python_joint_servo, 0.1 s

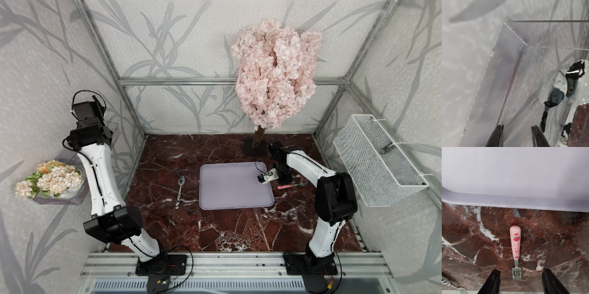R joints 16 109 83 -64 12 -83, 352 -243 80, 6 -21 -98, 99 16 2, 38. L joints 26 97 122 -65 -26 28, 353 549 389, 42 69 -59, 32 -72 -62, 27. Camera -101 56 890, 64 0 -77, 0 -100 -1
right.servo_j([0.287, 1.898, 1.457, -1.124, 0.202, -1.444])
right.gripper.move(0.038)
left.servo_j([0.448, 1.699, 2.121, -1.134, -0.454, 0.485])
left.gripper.move(0.027)

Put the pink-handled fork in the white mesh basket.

right.servo_j([0.281, 1.923, 1.477, -1.157, 0.208, -1.441])
right.gripper.move(0.039)
left.servo_j([0.448, 1.701, 2.117, -1.139, -0.452, 0.493])
left.gripper.move(0.028)
